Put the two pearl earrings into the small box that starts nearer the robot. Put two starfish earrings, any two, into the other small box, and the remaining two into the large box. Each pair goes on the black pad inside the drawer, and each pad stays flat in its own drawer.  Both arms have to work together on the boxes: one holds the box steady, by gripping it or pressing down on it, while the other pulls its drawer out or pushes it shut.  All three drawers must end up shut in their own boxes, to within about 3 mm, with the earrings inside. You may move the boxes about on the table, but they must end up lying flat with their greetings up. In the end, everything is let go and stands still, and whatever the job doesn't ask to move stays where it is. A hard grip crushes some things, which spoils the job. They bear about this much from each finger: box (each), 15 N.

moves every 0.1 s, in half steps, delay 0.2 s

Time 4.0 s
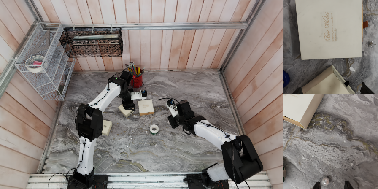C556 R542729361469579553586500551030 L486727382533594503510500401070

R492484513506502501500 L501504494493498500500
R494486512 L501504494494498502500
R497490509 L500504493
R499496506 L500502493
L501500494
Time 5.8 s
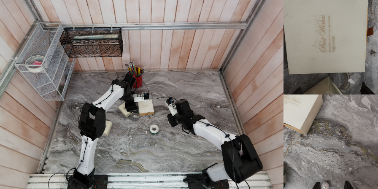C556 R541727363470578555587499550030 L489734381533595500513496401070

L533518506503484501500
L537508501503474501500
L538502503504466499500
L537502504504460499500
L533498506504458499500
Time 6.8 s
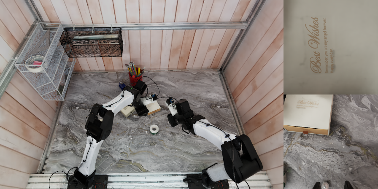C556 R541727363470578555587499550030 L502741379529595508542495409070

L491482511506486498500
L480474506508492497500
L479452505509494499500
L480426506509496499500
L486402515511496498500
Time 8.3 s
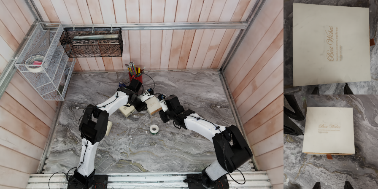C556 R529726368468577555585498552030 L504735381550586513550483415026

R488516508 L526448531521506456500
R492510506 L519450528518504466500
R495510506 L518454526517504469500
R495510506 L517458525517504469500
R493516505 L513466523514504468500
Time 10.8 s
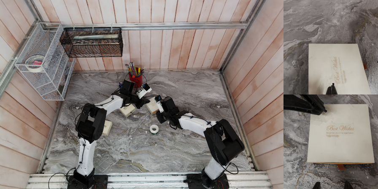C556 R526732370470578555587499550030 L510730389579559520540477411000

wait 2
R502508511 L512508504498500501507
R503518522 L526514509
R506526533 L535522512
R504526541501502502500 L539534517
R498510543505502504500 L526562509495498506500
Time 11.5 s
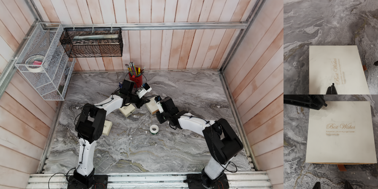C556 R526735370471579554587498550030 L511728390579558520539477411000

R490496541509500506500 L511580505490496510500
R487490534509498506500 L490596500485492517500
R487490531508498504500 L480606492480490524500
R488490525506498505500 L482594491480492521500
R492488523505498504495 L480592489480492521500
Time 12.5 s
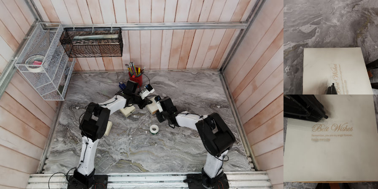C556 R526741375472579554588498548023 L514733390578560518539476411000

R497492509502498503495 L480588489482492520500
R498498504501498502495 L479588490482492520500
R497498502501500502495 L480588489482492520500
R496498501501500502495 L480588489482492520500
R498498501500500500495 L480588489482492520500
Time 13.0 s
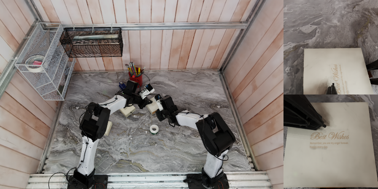C556 R526740377471578555587498549014 L514733390578560518539476411000

R498498501500500500495 L480588489482492520500
L479588488482492520500
L479586488482492520500
L479588488482492520500
L479588488482492520500
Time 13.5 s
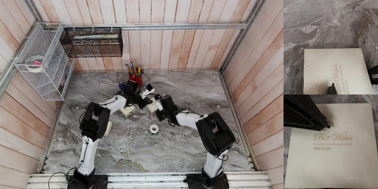C556 R526740377469578555587500550008 L515733390578560518539476411000

R505490497503502501500 L479586488482492520500
R506482491506502501500 L479588488482492520500
R509484484 L479586488482492520500
R513486476 L479586488482492520500
R521488466 L479586488482492520500
R523490460 L479588488482492520500
R525492456 L479588488482492520500
R525492459 L479588488482492520500
R519492465 L479588488482492520500
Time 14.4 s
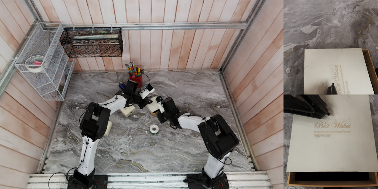C556 R528740373469577556587499549008 L515733390578560519540476411000

R517494469 L478588486482492520500
R514494471 L480588485482494520500
R514496468 L478586486482494520500
R514496468 L478586486481494518500
R514498471 L477586484481492518500
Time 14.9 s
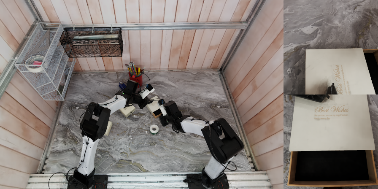C556 R531739369470576557587498549008 L515733391578560519540476411000

R511504473494500499500 L477586482481494518500
R508508477493500497500 L479586480481494518500
R508508477493500497500 L479586480481494518500
R508508477493500497500 L479586480481494518500
R508508477493500497500 L477586482481494518500
R508508477493500497500 L477586482481494518500
R508508477493500497500 L477586482481494518500
R508508477493500497500 L479586480481494518500
R506506481 L479586480481494518500
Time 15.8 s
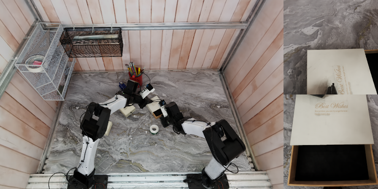C556 R532739368470576557587498549008 L515733391578560519540476411000

R504506488 L479586480481494518500
R502506492 L479586480481494518500
R498506494 L477586482481494518500
R499504496 L477586482481494518500
L479586480481494518500
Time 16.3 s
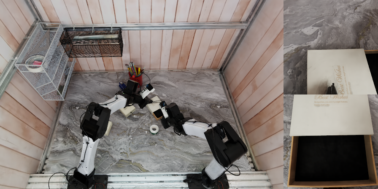C556 R533740365471578556588498548008 L515734391578560519540476411000

L479586480481494518500
L479586480481494518500
L477586482481494518500
L477586482481494518500
R498500501501498502518 L486558487489496512500
R498500501501498502518 L497528492496500505500
R497498502501500502511 L504504499502502499500
R501466504 L506488501502502499500
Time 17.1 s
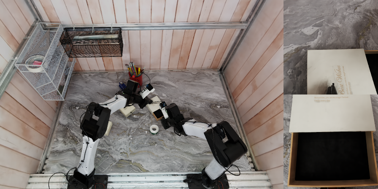C556 R533741364471578555587498548020 L515734391578560519540476411000

R503436501 L506470501502502496500
R504412495 L506458501
R500400493 L504446502
R496422473491500494500 L494442509
R496448452475500485500 L486436515507500495500
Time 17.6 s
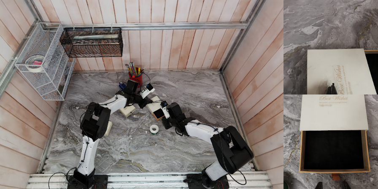C556 R533733362470578555587499549025 L515733391577560519540476412000

R493478430462502477500 L478436520510500493500
R496496413456504472500 L468438527512500492500
R505506431466506475500 L475438527514502493500
R509510428465508473500 L477438526516504491500
R508510427462508470500 L480438524516506491500
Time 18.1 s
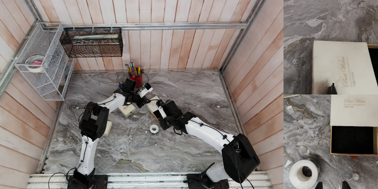C556 R528723352473586543585500553025 L510733391575563517543473414000

R505508443469508476500 L488438521516506489500
R500508437467506474500 L494438519516506489500
R504512429462508470500 L505436514516508489500
R505508443470508474500 L512436511516508489500
R501510434466506472500 L514436510516508489500
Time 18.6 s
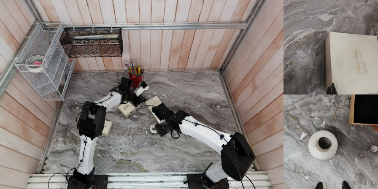C556 R526723339484596524585500553025 L505734394574564519545473415000

R504512424461506471500 L515434511518508487500
R501512441467506477500 L515436511516508489500
R499522435476504483500 L512446511515506490500
R499530432484506487500 L508466509510504493500
R496542427489504488500 L502492503
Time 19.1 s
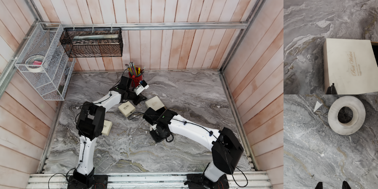C556 R523724327497600506585500553025 L506728394577561519542475413000

R497546436493506490500 L498508501
R496542456497508495500 L498512501
R495526479501508497500 L498512501
R493520486502508499500 L497510502
R494518487 L497512499
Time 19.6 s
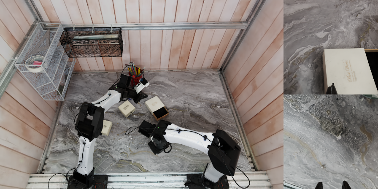C556 R522731314502600499585498553025 L507724395579558520540477411000

R499522484 L497512499
R500520486 L497510499
R499516488 L497510499
R499516491 L497510499
R500516490 L497510499
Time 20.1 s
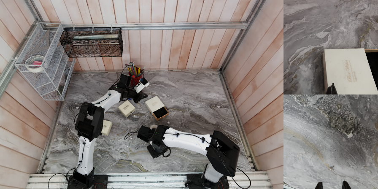C556 R520734310501600500586499552025 L507724395579558520540478411000

R502518489 L499510498
R502514492 L499510498
R503510498 L499510498
R504508502 L499510498
R506508501 L499510498
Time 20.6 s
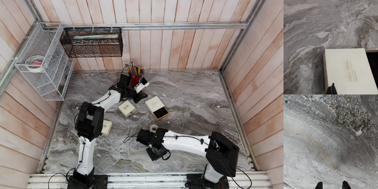C556 R519736308501600500586499551025 L507724395579558520540478411000

R507508500 L499510498
R507508500 L499508498
R508508502 L499508498
R507508500 L499506498
R507506500 L499504498
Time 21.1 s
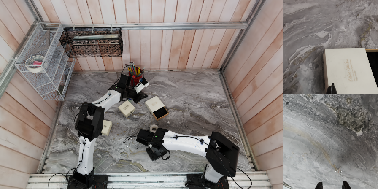C556 R519736308500600500586499551025 L507725395579558520540477411000

R506504501
R504502502
R504500502
hold
hold
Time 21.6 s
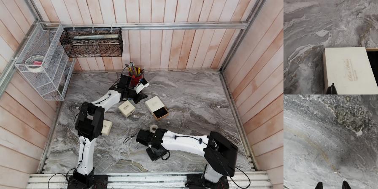C556 R519737308502600500586498550025 L507725395578559520540477411000

hold
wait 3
R502512506
R506524508
R506530508
R502532511
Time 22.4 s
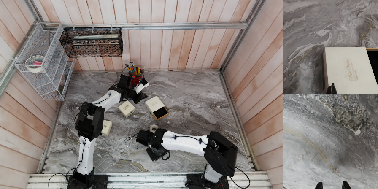C556 R520737308503600500586497550025 L507725395578559520540477411000

R495524511
R491520508502496506500
R493514507502498506500
R495514506
R493510505502498503495
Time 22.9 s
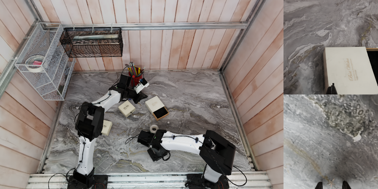C556 R522742309504600500586497550025 L507725395578559520540477411000

R493508505502498503495
R495504503502498503495
R495502503501498504495
R497502502499498503495
R497502502501498502495
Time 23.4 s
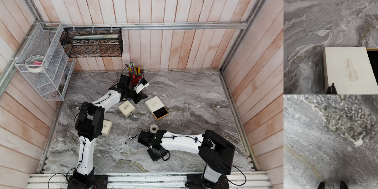C556 R521743309503600500586497550019 L507725395578559520540477411000

R498502501501498502495
R499502503501500502495
R501502502500500500495
R501502502502500499495
R504502502502500499495
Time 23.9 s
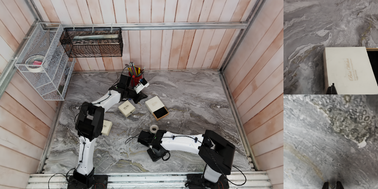C556 R521743309502600500586498551010 L507725395578559520540477411000

R504502502502500499495
R504502502502500499495
R504470502502500499508
R506438501
R503408515
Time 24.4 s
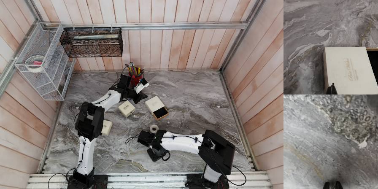C556 R520743309502600500586498551009 L507725395578559520540477411000

R497382527503500505500
R498402553508500509500
R509432566510500508500
R516458576512498506500
R509468555511496505500
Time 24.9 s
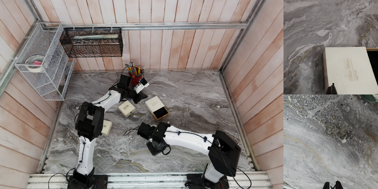C556 R520730315500600504587498550009 L507725395578559520540477411000

R496468561513494508500
R491468572515494511500
R488466588517494515500
R488472574514496513500
R484474572514494513500
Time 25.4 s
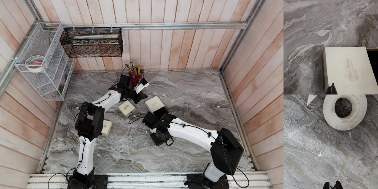C556 R525727328499600509587496549009 L507725395578559520540477411000

R483474577515494514500
R484472593517494515500
R483474577515496514500
R480474577517494515500
R480472580517492515500
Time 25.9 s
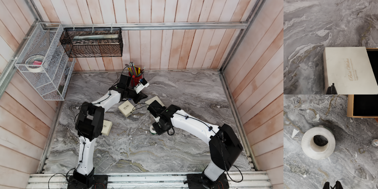C556 R527725342495598517587496548009 L507725395578559520540477411000

R481470596519494516500
R480470580516496516500
R480484572515494514500
R477494562512494514500
R477500565509494513500
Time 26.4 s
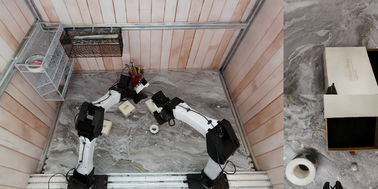C556 R528724356491597525588496548009 L507725395578559520540477411000

R477494558509496513500
R475492551509496513500
R472490541508494512500
R473494538506496513500
R476494536505496511500
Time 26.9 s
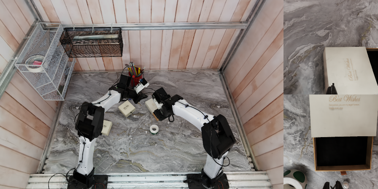C556 R529728364491596527587495549009 L507725395578559520540477411000

R477494533505496511500
R476490531505496511500
R476490531506498513500
R476490531506498513500
R475488527505498511500
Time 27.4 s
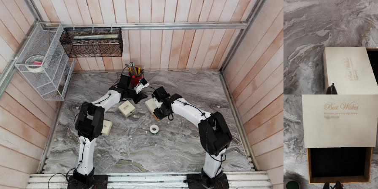C556 R529731367490596527586495550009 L507725395578559520540477411000

R474484523505498511500
R475482520505498511500
R475480517505498511500
R475480517505498511500
R475480517505498511500
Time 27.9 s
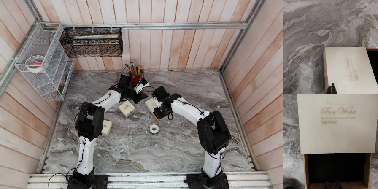C556 R529732369490596527587495550009 L507725395578559520540477411000

R479484515504498509500
R486490507502498506500
R494498502
hold
hold
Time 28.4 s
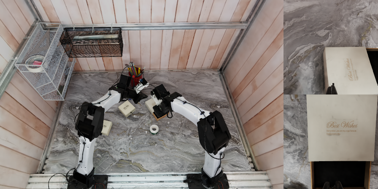C556 R526729371485594529586498550009 L507725395578559520540477411000

hold
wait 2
R501518504 L494500512500508500500
R500536510 L487500524500516500500
R500544510 L482498534502524499500
R502544506 L479498534501528497500
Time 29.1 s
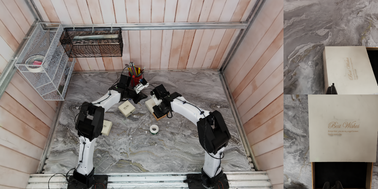C556 R525730371485594529586498551009 L506726396578559519540477411000

R504534499 L480500521498532497500
R508528497 L484502511496534498500
R507522495500502500514 L492502496496528498500
R508518494497502499509 L496504481493520497500
R507516493 L501504473493514497500
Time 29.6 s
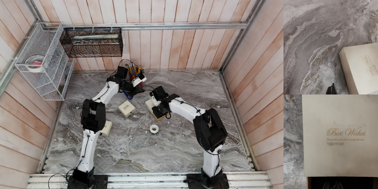C556 R524735373485594530586498551011 L502725407580559511528479406000

R507514493 L505498482497510495500
R507514493 L508496490498508494500
R507512493 L507494493498508494500
R507512493 L505494497499506496500
R509484492 L504496499
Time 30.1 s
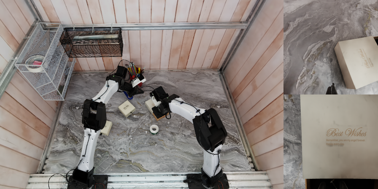C556 R525736373484594530586498551018 L501726404580560505523477406000

R506454491
R505428489
R499400491
R469410483497500499507
R443430471491500494507
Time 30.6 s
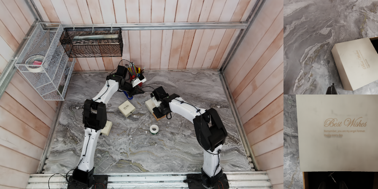C556 R526735371487596526586498551018 L502725404581558503520476405000

R442458465486500490500
R437498454478500486500
R449526450471504479500
R449528455472506478500
R452526458481504484500
